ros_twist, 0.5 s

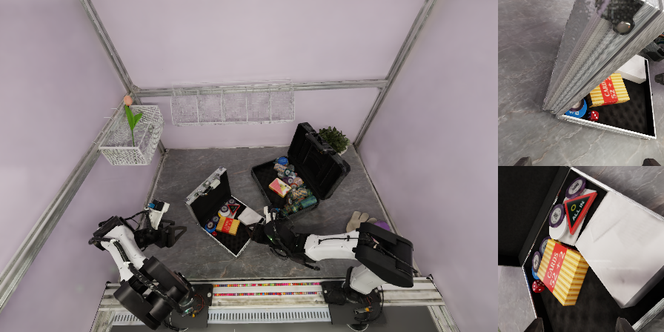R 218 48 78, 54 66 -53, 11 -67 -73, 50. L 195 325 174, 53 -61 -59, -48 -79 38, 74. Camera -109 40 890, 63 2 -78, -1 -100 -3

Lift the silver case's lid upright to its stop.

right_twist: {linear: {x: 0.000, y: 0.002, z: -0.002}, angular: {x: 0.00, y: 0.00, z: 0.00}}
right_gripper: {position: 0.050}
left_twist: {linear: {x: 0.012, y: 0.006, z: 0.012}, angular: {x: 0.14, y: -0.33, z: -0.09}}
left_gripper: {position: 0.075}
